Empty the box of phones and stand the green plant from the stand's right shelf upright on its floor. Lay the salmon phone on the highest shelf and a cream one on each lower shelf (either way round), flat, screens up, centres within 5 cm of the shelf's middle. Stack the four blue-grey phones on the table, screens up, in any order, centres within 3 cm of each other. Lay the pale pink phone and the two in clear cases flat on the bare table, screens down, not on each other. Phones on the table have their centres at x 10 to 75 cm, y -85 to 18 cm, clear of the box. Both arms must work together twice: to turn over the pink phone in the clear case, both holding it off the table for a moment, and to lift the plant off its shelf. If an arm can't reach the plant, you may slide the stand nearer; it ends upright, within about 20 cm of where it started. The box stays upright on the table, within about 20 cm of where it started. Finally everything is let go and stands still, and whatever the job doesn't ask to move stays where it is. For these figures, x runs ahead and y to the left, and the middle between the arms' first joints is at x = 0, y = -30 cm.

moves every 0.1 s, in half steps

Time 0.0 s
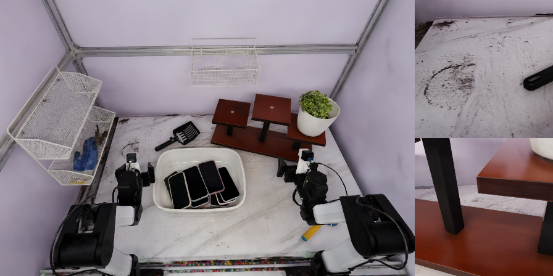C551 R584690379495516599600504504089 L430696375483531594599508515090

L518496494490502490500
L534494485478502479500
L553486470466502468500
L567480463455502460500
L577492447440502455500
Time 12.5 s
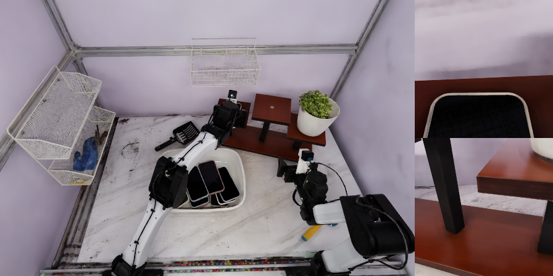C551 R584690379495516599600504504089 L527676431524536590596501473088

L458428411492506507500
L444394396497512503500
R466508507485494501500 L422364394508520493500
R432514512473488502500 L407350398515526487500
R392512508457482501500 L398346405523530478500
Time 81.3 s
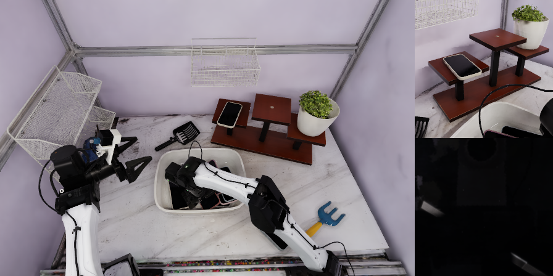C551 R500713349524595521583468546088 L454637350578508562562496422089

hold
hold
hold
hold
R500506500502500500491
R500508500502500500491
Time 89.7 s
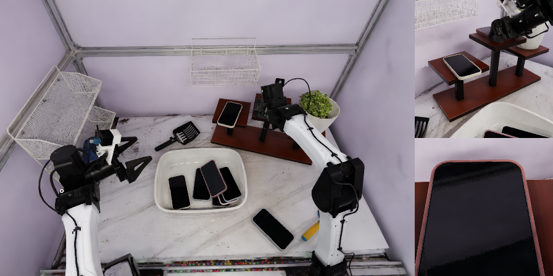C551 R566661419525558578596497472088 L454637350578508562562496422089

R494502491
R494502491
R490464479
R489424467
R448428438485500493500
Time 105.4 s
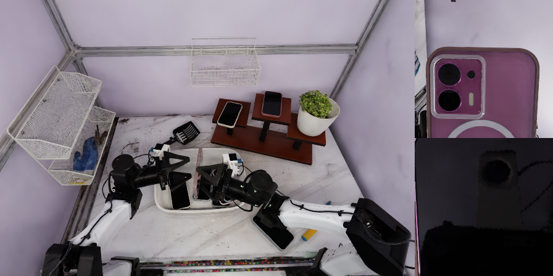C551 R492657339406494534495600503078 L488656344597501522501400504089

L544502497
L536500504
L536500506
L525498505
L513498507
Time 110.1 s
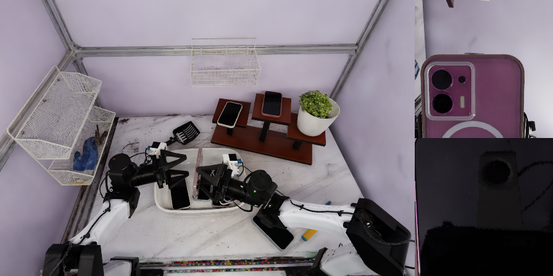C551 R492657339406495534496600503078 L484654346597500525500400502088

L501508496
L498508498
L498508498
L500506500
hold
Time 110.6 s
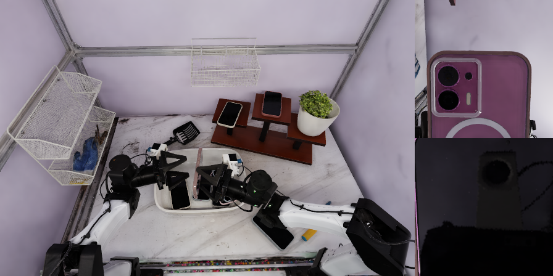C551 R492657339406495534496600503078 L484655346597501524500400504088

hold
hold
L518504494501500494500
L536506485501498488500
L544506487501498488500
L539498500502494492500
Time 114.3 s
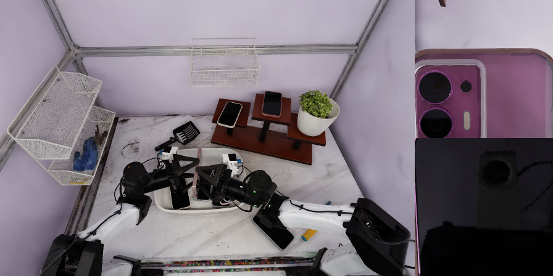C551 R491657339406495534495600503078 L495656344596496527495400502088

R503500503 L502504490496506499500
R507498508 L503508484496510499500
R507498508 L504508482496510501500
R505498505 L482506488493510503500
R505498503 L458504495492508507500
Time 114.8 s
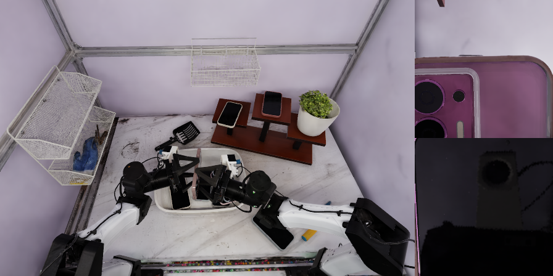C551 R491657338406495533496600503078 L493656345596496527495400501088

R503498503 L442502502494508509500
R503500503 L440496506496508509500
L464494494498510508500
L484500486499510506500
L499502484497510503500
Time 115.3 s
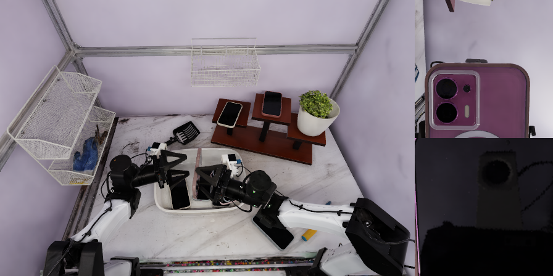C551 R491657338406495534496600503078 L485655347596500526499400503088

L501500488500508502500
L500498490
L500496492
L499496494
L498494498
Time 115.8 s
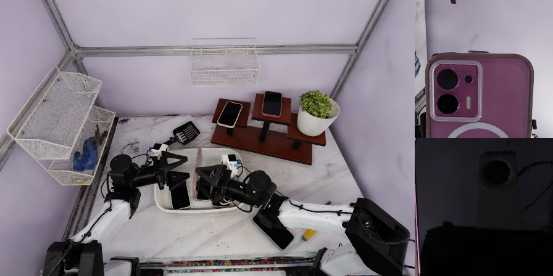C551 R491657338406495534496600503078 L485656346597501523500400504088

L498496500
hold
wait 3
L517504506498504500500
L537510510498510500500
L545510510498508500500
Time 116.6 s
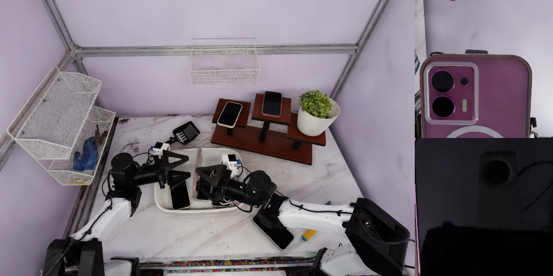C551 R491657338406495534496600503078 L487656346598501520500400504088

L548508506
L540502504
L538498506
L527498510502494498500
L516500512502494498500
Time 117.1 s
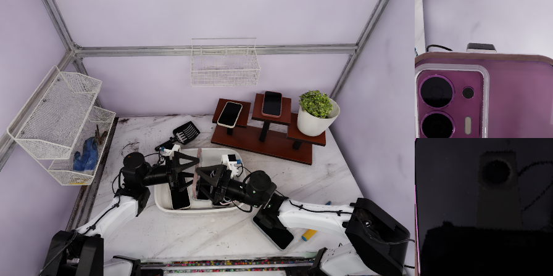C551 R491657338406495534496600503078 L494656345599501517500400505088

L507500514502494498500
L506502511
L506502509
L506502509
L505502507498498500475
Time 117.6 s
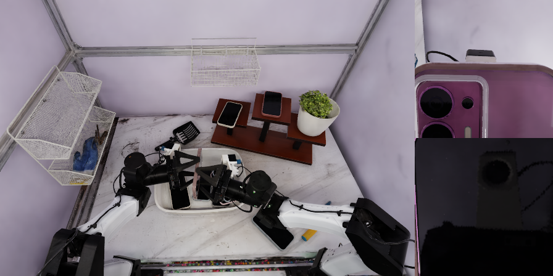C551 R491657338406495534496600503078 L494657346598501519500400504082

L503500505498498500475
L502498502500498500487
L500500502500498500487
L500500502500500500487
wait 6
R500498500500500500514
R500498500500500500512
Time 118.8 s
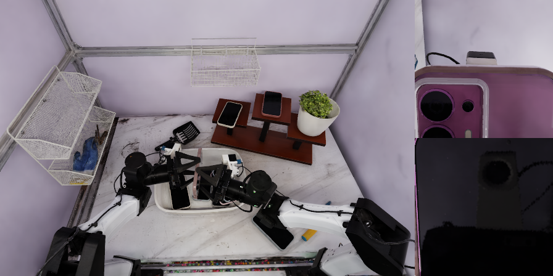C551 R492657338406495534495600503083 L495657346598501519500400504077

R500498500500500500510
R500506502
R500506502
R498506502
R533508497499500494500
R571510495500498492500
R570532509501494465500 L460502508503494503490
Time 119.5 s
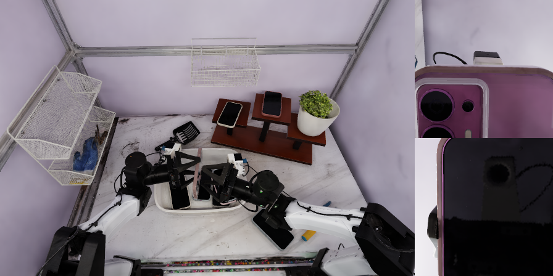C551 R498654339406493535495600505088 L495657347598501519500400505077

R544558526502490441500 L420506520505488505490
R512600531495482417500 L399520532512470519490
R507630532486480403500 L404530529520458531490
R516650530481480396500 L421540516521456547490
R523662527478480391500 L427552515519454557490
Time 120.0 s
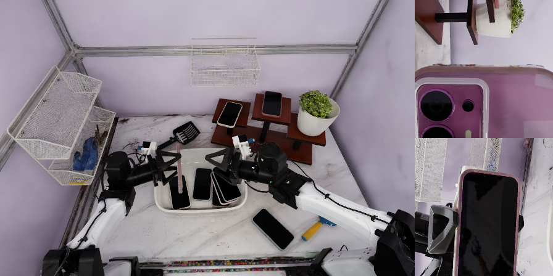C551 R502655349409525532531594515088 L477661354589512544514401498077

R532666521479478389500 L421566518512452568490
R541664517479478389500 L414574519507452573490
R554656514478478391500 L409570515502454576490
R565648514480478391500 L405560515501456580490
R573640511478478391500 L399546513501458582490
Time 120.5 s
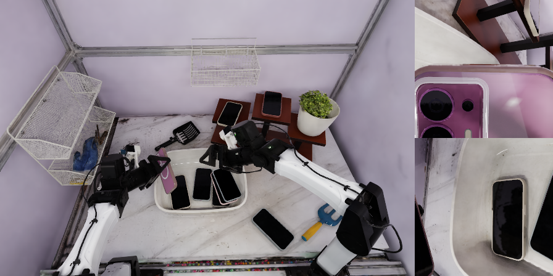C551 R503671359433570523574564520088 L462672358559544568555417506077

R580634511478478391500 L393538514501460584490
R582628507478476391500 L389532511500464586490
R587622504479476389500 L390530509498468587490
R589622496477476395500 L390528507493474589490
R589620486476476399500 L390526507489478590490
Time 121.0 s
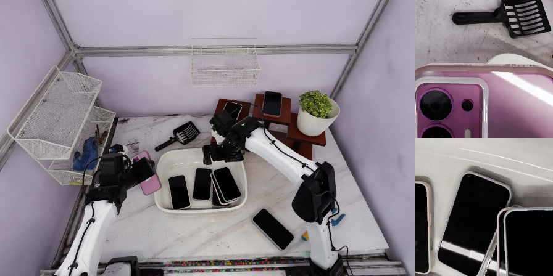C551 R509685370475595519594519529088 L442680360514565574586455523077

R580622472476482421500 L397532505479488588490
R569620466477490444500 L404536500470496586490
R557592461480494461500 L421546497456514570490
R542566468483496472500 L436556495445526556490
R530538476488498481500 L462582494439538526490
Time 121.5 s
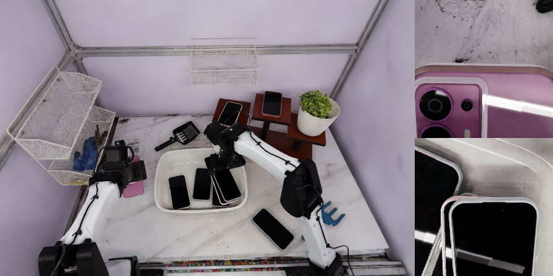C551 R516698369495599514594500534088 L428690362486581556597501523077

R525532477487498483500 L480608490438544501490
R527532471485500483500 L497628485451536490490
R529532469484500480500 L515634485467530483490
R527530469483500482500 L521602486484520486490
R522528474485500485500 L518576492494514489490
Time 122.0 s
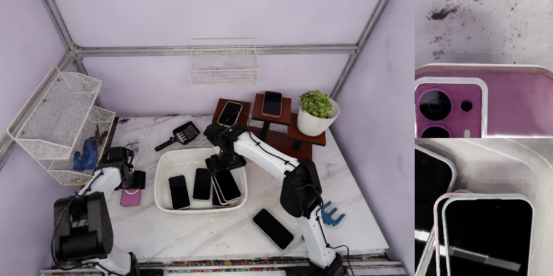C551 R517699369497599513594498534088 L425711361495594534600503507077

R516524481488500489500 L511550498501508494490
R511516488493500492500 L506536501503504495490
R506506493 L507532497
L506532491
L507526487
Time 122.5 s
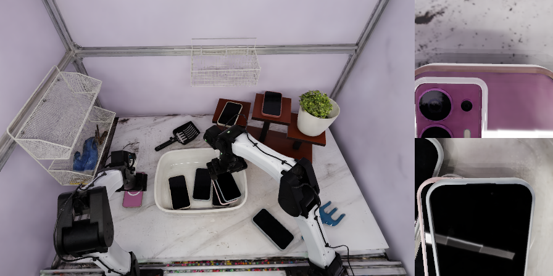C551 R519702366503600508594495534088 L426717362497593535600502505077

L507522485497502495490
L507518485497502495490
L507516485495502495490
L508518483495502495490
L508518481495502495490
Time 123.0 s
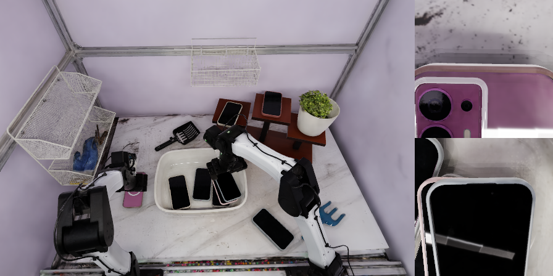C551 R519702366503600508594495535088 L426718362497593536600501504077

L508516483495502495490
L504510489
L504506493
L504506493
L504506493
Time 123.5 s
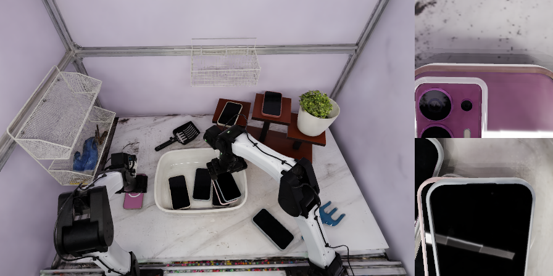C551 R519702366503600508594495535088 L426719361498593536600500504077

L504506493
L504506493
L504506493
L501506494
L501506494
L501506494
L501506494
L501504494
L501504494
L501504494
L501504494496498499514
L501504494496498499513
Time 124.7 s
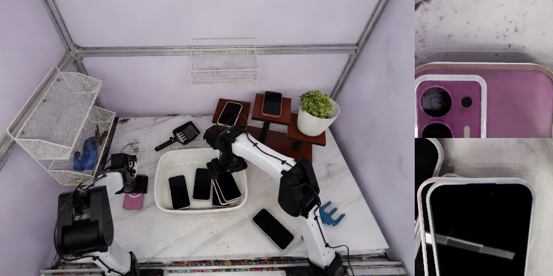C551 R519702366503600508594495535088 L427720361500594535600499503083

L501502496498498500510
R500500500 L500500500500500500500
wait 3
R497520503496500501500
R492542509492500500500
R492540507492500500500 L500466500
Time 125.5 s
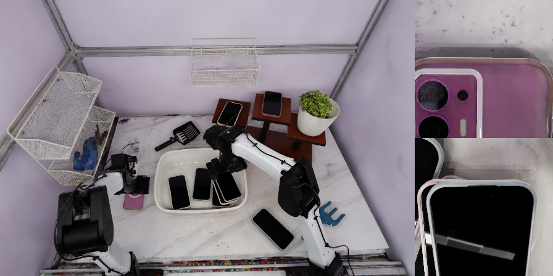C551 R519704366503600508594494535088 L427720360500594535600499503088

R493538505492500500500 L500434500
R495534505493500503500 L500412502
R495534505 L496394511505500503500
R495542503 L492410519511498504500
R498548500 L492436517511498504500
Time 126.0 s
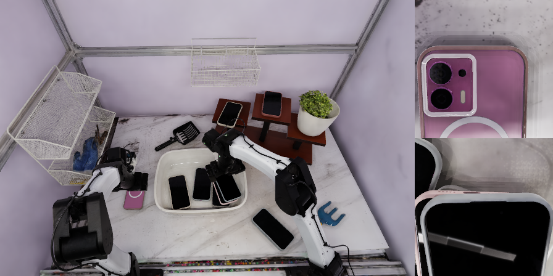C551 R518708367503600507594495535088 L428711358503595531600496502088

R498538502 L493460513509498506500
R498530502 L492464517509498506500
R497522503 L489462522511498506500
R498522502 L489462524513498507500
R500520500 L490462527513500507500
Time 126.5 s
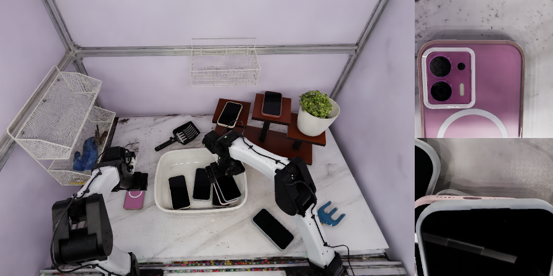C551 R518710367503600507594495535088 L428709358503595531600496503088

R500520498 L492470521511500506500
R500518498 L493482513507500504500
R502510500 L495496503
R502504500
hold
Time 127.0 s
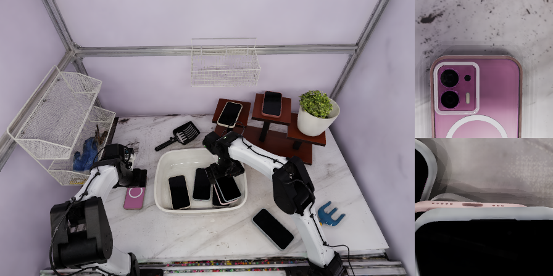C551 R518713367502600505594496535088 L427706360502594534600497503088

hold
hold
hold
hold
hold
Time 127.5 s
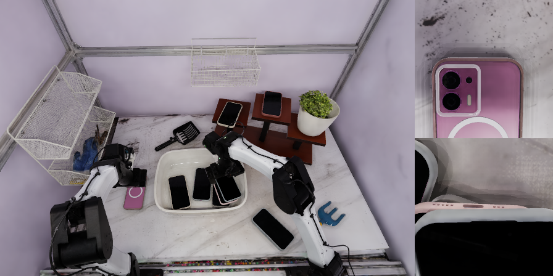C551 R518713367502600505594497535088 L427706361501594535600498503088

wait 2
L500504498
L501504496
R500500500500500500493 L503504497
R500502502502500500493 L503502497
L502500498
hold
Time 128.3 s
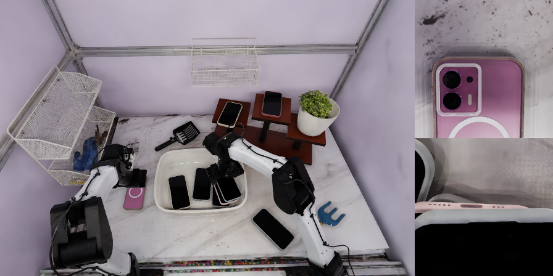C551 R518714367502600504594496535082 L427707360501594535600498503088

R498496502502500500481
R498496502500500500481
R498496502500500500489
R498496502500500500489
R498496502500500500489
R498472502
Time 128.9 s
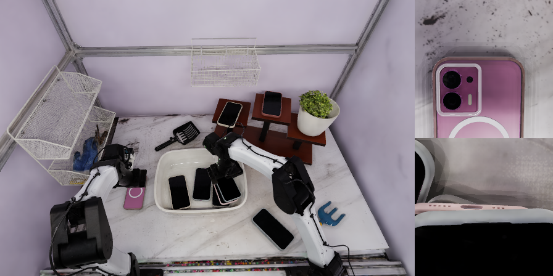C551 R518714367502600504594496535075 L427706360501594535600498503088

R498448502
R501402496
R507368487502500500490
R521352459503498503490
R536350434503496503490
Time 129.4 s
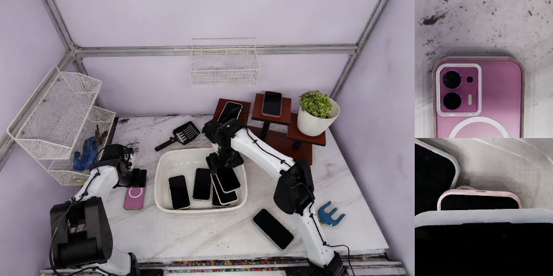C551 R517696368500600507594498535075 L427706360501594535600498503088

R554378407507492508490
R559396396515486515490
R569436398520482521490
R564464422527478526490
R567496436531476529490
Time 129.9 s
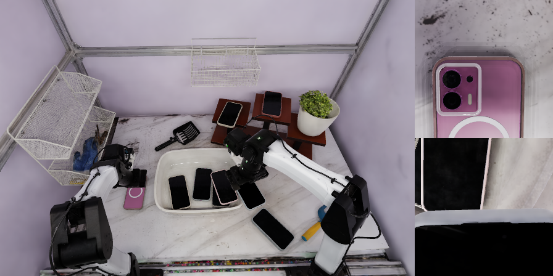C551 R532684347497600509591499541075 L427706360501594535600498503088

R574512440533472529490
R577528437530472525490
R573534436524472520490
R554550440505470503490
R544566446489470485490
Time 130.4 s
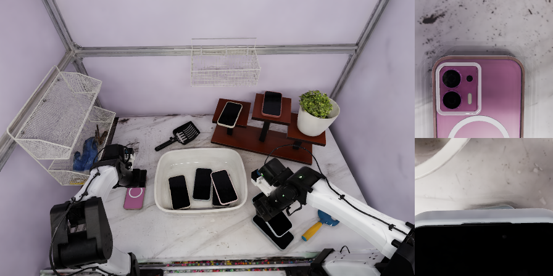C551 R552695327489598514583502556075 L427707360501594535600498503088

R524578466482474480490
R515588477482480480490
R508572491490488488490
R500550502501492496490
R494526507507494504490
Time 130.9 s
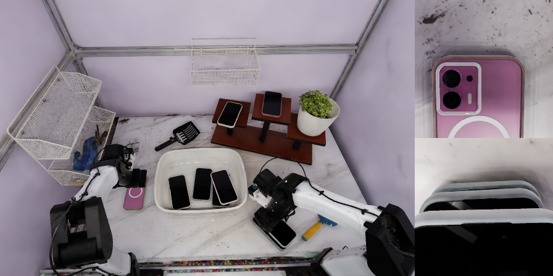C551 R556710323499600501578500563075 L427707360501594535600498503088

R494516509507496504490
R495514505505496503490
R498516502
R500518500
R500518500
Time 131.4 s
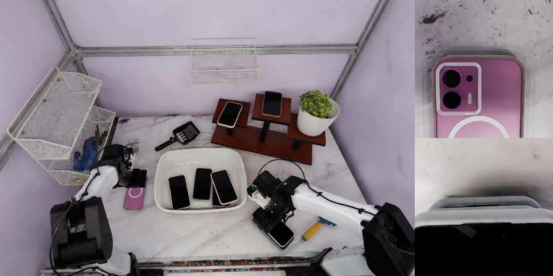C551 R555713324497600503577500564075 L427707360501594535600498503088

R500514500
R500508500
hold
hold
hold
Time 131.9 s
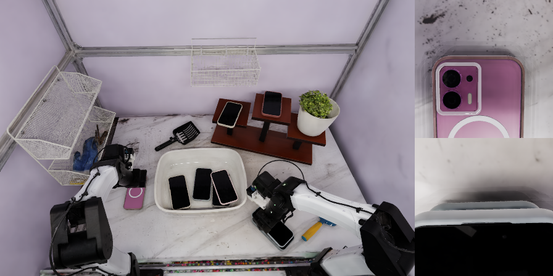C551 R555714324497600503577500564075 L427707360501594535600498503088

R502502498
hold
hold
hold
hold
R500498498502500500515
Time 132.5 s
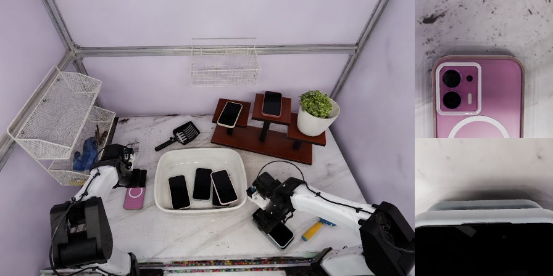C551 R555714324498600503577500564075 L427707360501594535600498503088

R500498498502500500515
R500498500502500500511
hold
hold
hold
R500462500
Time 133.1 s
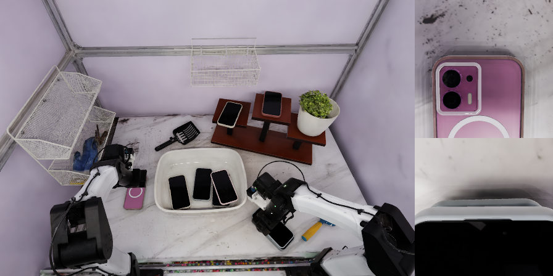C551 R555714324497600504576500565088 L427707360501594535600498503088

R500420500
R476382526503508503500
R455364548507514506500
R433396567505522503500
R420436577500530500500
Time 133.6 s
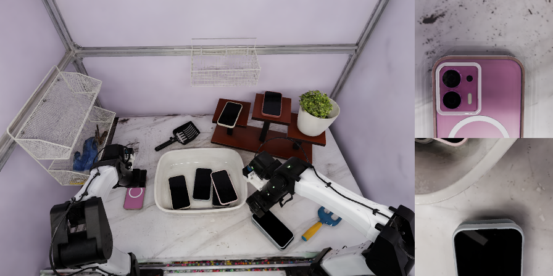C551 R546691334492599512579499561088 L427707360501594535600498503088

R406482584497536497500
R398502593496540499500
R394512602500542500500
R393516610500544500500
R409536601500544500500
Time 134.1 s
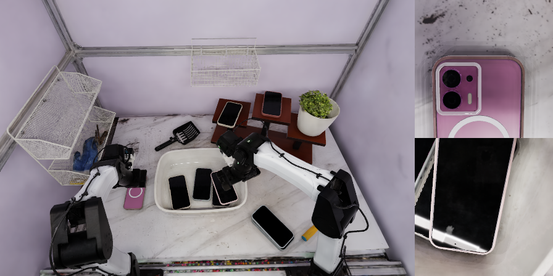C551 R523692355494599513590500543088 L427707360501594535600498503088

R424556588498542498500
R463574549497530495500
R484578525497518495500
R498554508498510498500
R496532507500506500500
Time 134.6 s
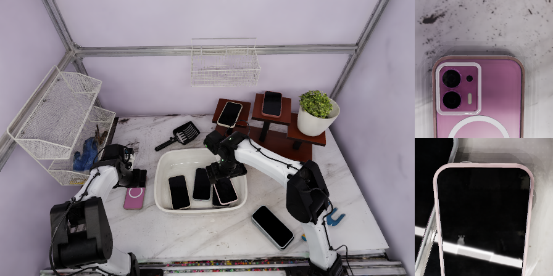C551 R517702362497599512595499530088 L427707360501594535600498503088

R494518511
R494514509
R496514507
R497516505
R499514506
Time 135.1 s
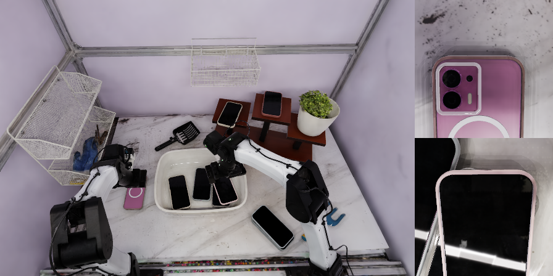C551 R516703363497599513596499529088 L427707360501594535600498503088

R499512504
R499506504
hold
R499496504
R500496502
R500496502
R500496502
R500496502
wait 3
R501524494499500496500
R502550488497498493500
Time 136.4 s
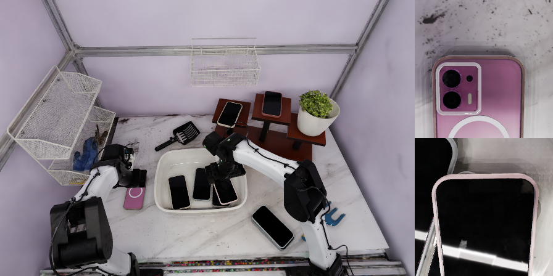C551 R516705363498599513596499529088 L427707360501594535600498503088

R505562487497498493500
R505568485495498495500
R502556490
R499544496
R499530496
